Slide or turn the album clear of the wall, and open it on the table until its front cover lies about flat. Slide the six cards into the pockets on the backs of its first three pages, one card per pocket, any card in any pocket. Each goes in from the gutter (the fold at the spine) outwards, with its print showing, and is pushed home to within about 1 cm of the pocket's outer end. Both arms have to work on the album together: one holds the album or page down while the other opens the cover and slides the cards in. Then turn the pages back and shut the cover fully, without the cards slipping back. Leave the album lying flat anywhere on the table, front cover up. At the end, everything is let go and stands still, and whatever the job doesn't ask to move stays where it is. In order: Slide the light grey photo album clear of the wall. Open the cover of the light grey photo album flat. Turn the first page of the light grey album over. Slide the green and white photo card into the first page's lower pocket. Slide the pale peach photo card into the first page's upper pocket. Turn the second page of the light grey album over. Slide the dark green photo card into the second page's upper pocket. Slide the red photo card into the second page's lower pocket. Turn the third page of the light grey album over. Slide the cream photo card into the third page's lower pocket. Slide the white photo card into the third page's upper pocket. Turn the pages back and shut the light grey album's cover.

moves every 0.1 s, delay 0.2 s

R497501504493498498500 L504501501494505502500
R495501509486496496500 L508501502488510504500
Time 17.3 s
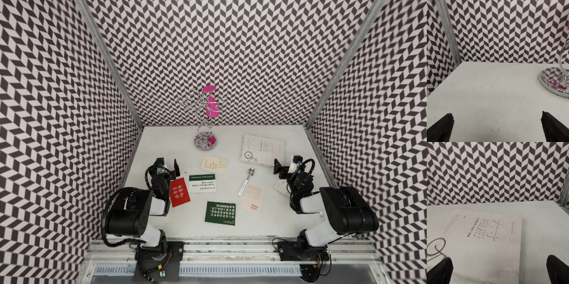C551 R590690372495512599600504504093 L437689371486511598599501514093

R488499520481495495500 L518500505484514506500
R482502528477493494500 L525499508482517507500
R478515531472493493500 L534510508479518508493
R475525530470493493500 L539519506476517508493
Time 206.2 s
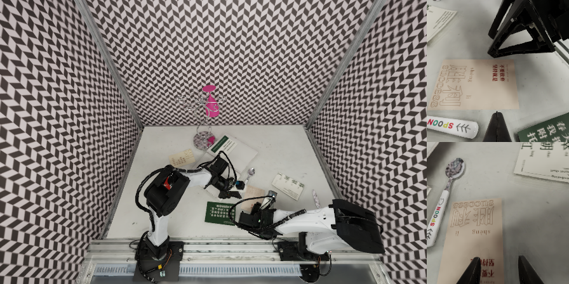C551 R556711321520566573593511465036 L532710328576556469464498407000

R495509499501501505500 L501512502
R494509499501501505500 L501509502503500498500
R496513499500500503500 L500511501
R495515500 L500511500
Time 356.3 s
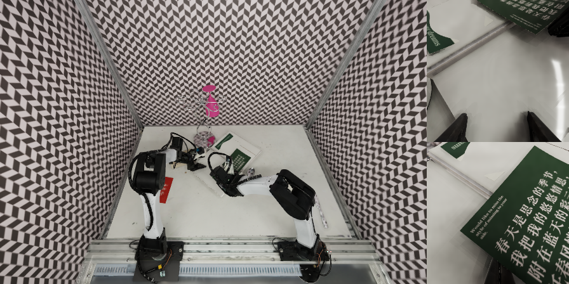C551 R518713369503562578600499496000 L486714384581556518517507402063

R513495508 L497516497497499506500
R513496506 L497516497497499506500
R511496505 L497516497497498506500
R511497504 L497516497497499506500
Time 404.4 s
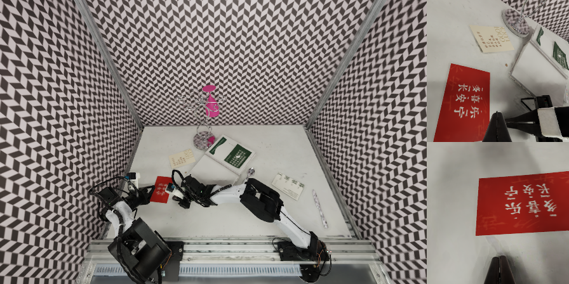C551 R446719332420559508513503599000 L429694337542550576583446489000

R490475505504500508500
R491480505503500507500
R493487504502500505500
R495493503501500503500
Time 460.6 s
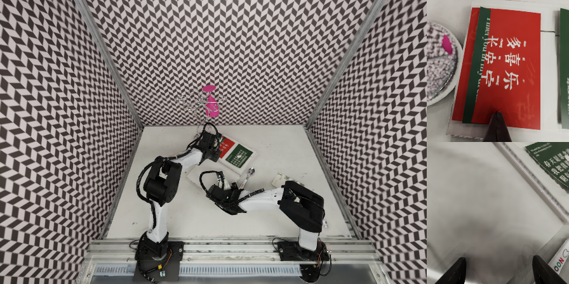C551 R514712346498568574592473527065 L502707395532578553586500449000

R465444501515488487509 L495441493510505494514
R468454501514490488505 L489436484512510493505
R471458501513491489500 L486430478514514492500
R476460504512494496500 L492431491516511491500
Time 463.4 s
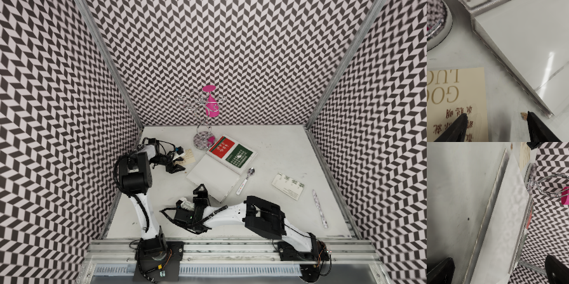C551 R485709337505545589494411545090 L456714379574565517527495404063

R492493514501499508500 L499469516513501498500
R494495515499499508500 L498474512511501499500
R496496515499499507500 L499481507508500500500
R496496514498499507500 L499491503504500500500
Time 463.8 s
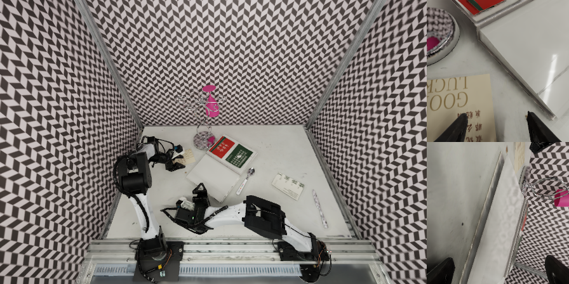C551 R485709339504540591493409540090 L456709381576562521526500403063

R496497513497499506500
R496497512497498505500 L500504500
R497497512497498505500 L500505499
R498497512497498504500 L500505499
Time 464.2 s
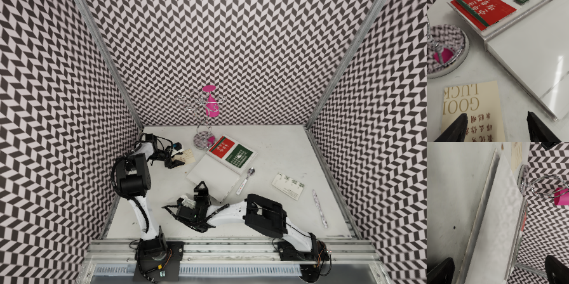C551 R485709341503540592495408540090 L456704383576560524526506404063

R497497510497499504500 L500505499
R497497509497499503500 L500505499
R496497507497499503500 L500504498
R496497507497498503500 L500504498
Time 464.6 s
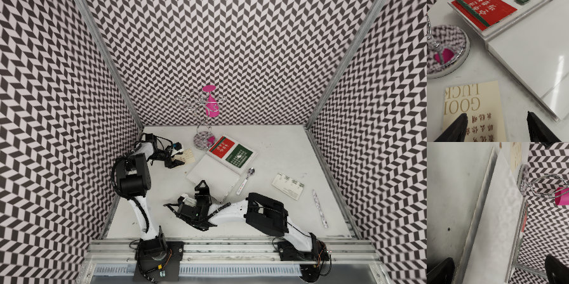C551 R486709342502540592496408540090 L456704383576560525526507404063

R496497507498498503500 L500504498
R496497507497499503500 L500504498
R496497507497499503500 L500504498
R496497507497499503500 L500504498
R496497507497499503500 L500504499
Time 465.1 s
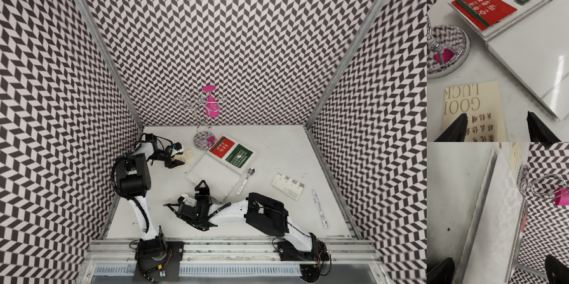C551 R486709342502540592496408540090 L456704383576560525526507404063

R496497507497499503500 L500504499
R496497507497499503500 L500503499
R496497507497499503500 L500503499
R496497507497499503500 L500503499
R496497507497499503500 L500503499
R496497507497499503500 L500503499
R496497507497499503500
R496497507497499503500
R496497507497499503500
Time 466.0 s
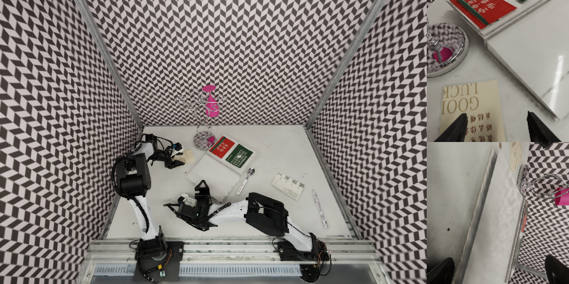C551 R486709342502540592496408540090 L456705383576560524526506404063

R496497507497499503500
R496495507497499503500
R496494507497499503500
R496494507497499503500
R496494507497499503500
R496494507497499503500
R496494507497499503500
R496494507497499503500
R496494507497499503500
R496494507497499503500
R496494507497499503500
R496494507497499503500
R496494507497499503500
R496494507497499503500
R496494507497499503500
R496494507497499503500
R496494507497499503500
R496494507497499503500
R496491507497499503500
R496489507497499503500
R496489507497499503500
R496489506497499503500
R496489506498499503500
R496489506498499503500
R496489506498499503500
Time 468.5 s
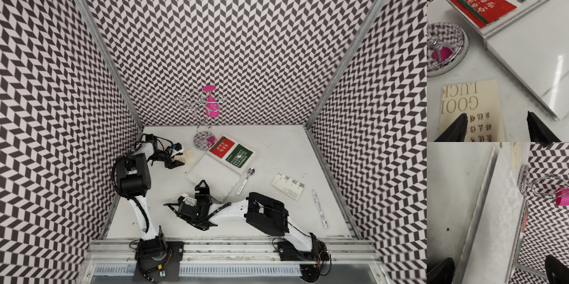C551 R486709342502540591496409540090 L456705383576560524526506404064

R495489506498499503500
R496489506498499503500
R496489506498499503500
R495489505499499503500
R495489504500499503500
R494489501501499503500
R493490500502500504500
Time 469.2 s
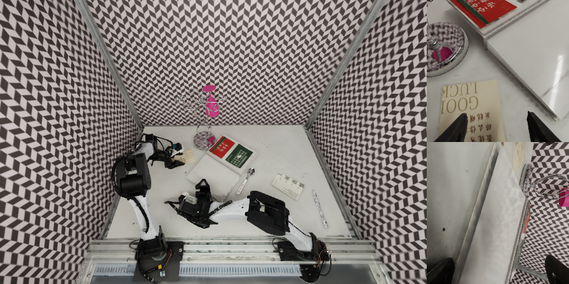C551 R487709344502543590495410543090 L456705383576560524526506404064

R494490500502500504500
R494490500502500504500
R495491500502500504500
R495491500502500504500
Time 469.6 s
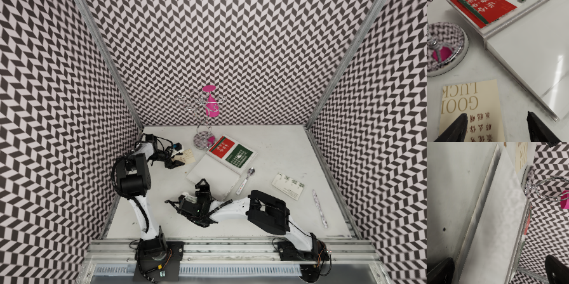C551 R487709344501545589494411545090 L456705383576560524526506404064

R495491500502500504500
R495491500502501504500
R496491500502501504500
R497492501502501504500
R499494501502501503500
R500495501
R501496501
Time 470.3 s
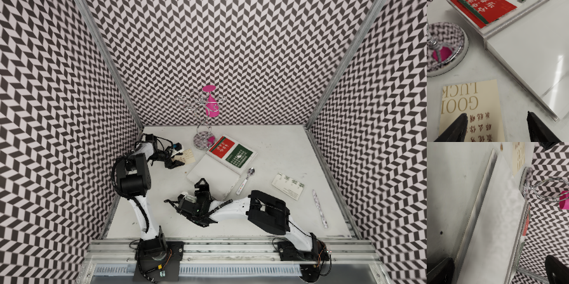C551 R485708344500544590495410544090 L456705383576560524526506404064

R502498500
R502499500
R503500500
R503501500
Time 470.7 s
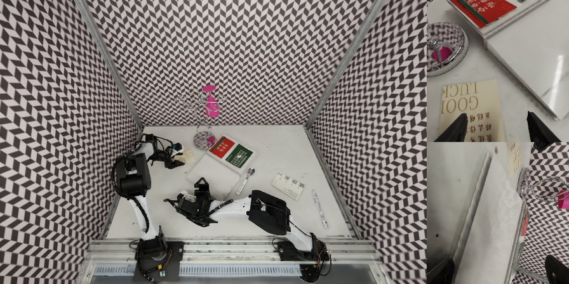C551 R485707344500544590498410544090 L456705383576560524526506404064

R502501500
R502501500
R502502499
R501502499
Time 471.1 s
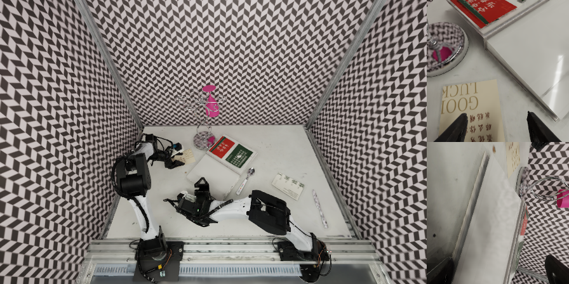C551 R485706345500543590498410543090 L456705383576560524526506404064

hold
hold
hold
R500502500
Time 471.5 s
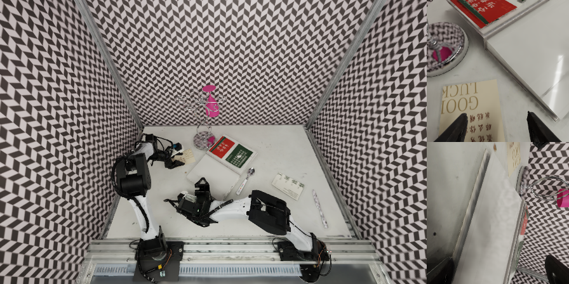C551 R486707345500543590498410543090 L456705383576560524526506404064

R500504500
R500505500
R500506500
R500506500
R500506500
R500506500
R500506500
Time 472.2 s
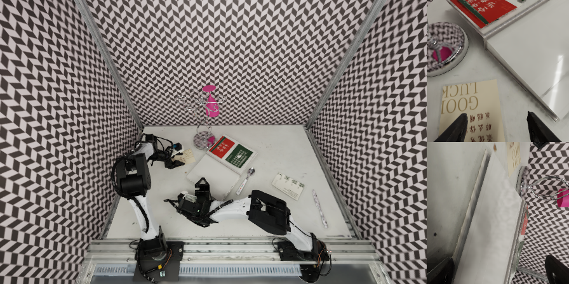C551 R486707345500543590498410543090 L456705383576560524526506404064

R500505500
R500505500
R500505500
R501505500
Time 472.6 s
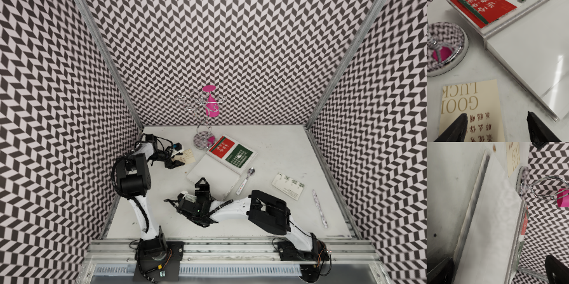C551 R485707345500543590499410543090 L456705383576560524526506404064

R501505500
R501505500
R500505500
R500505500
R500504500
R500503500
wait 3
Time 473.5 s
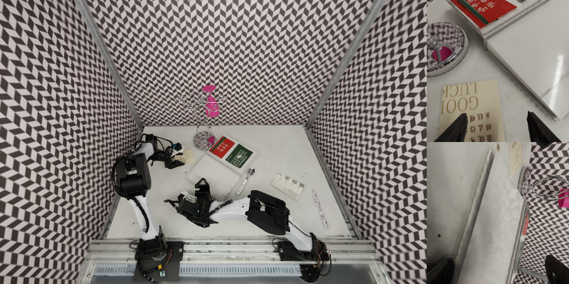C551 R486708344500543590498410543090 L456705383576560524526506404064

R501500501
R502501503
R502501504500501500500
R503501504
R502500504
R502500504
R501498504500501501500
